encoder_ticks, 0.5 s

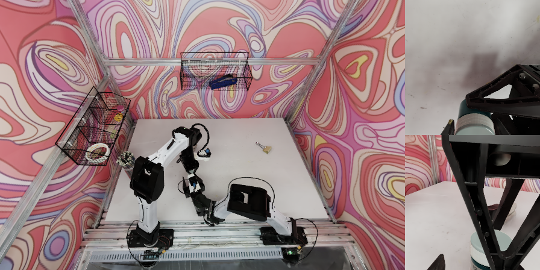R joints 75 131 57 73 52 1, 259 134 86, 93 37 -2, 37 -93 2, 59. L joints -28 111 96 -85 9 38, 275 124 114, -23 -7 -97, -87 -42 24, 34. Camera -124 67 892, 64 -1 -77, -1 -100 0
2899,3543,2691,2877,2640,2056,59,1725,3310,3139,1086,2151,2475,34

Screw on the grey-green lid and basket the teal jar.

2896,3542,2685,2883,2663,2055,60,1790,3280,3259,1061,2129,2449,22
